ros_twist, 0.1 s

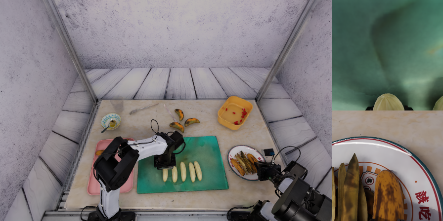R 247 -394 50, 79 14 -60, 16 -99 -2, 15. L 238 76 30, 0 1 -100, 6 -100 -1, 24. Camera -133 63 888, 66 1 -75, 0 -100 -1

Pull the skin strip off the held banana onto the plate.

right_twist: {linear: {x: -0.003, y: 0.011, z: -0.003}, angular: {x: 0.04, y: 0.00, z: 0.02}}
right_gripper: {position: 0.014}
left_twist: {linear: {x: 0.000, y: 0.000, z: 0.000}, angular: {x: 0.00, y: 0.00, z: 0.00}}
left_gripper: {position: 0.023}
